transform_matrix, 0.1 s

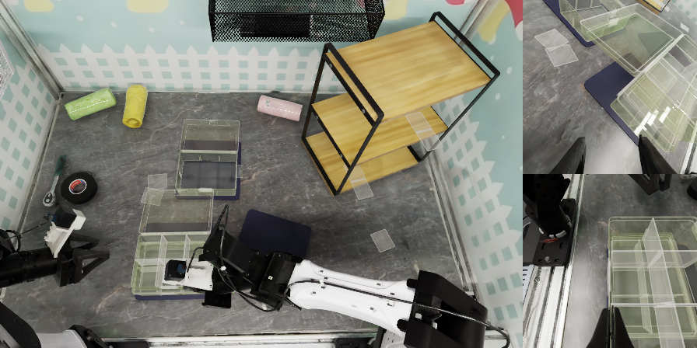R 132 111 120, -2 75 -66, 100 0 -2, 1. L 214 319 104, 40 -71 -58, -67 -65 34, 50. Camera -5 -3 863, 47 -5 -88, -2 -100 4
right matrix: 0.016 1.000 -0.018 0.132 0.661 0.003 0.750 0.111 0.750 -0.024 -0.661 0.120; gripper: 0.001
left matrix: 0.624 -0.674 0.396 0.214 -0.254 -0.654 -0.712 0.319 0.739 0.344 -0.579 0.104; gripper: 0.050

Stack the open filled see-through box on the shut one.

right matrix: -0.009 1.000 -0.008 0.135 0.626 0.012 0.780 0.123 0.780 0.002 -0.626 0.121; gripper: 0.000
left matrix: 0.625 -0.673 0.396 0.214 -0.253 -0.654 -0.713 0.319 0.739 0.345 -0.579 0.104
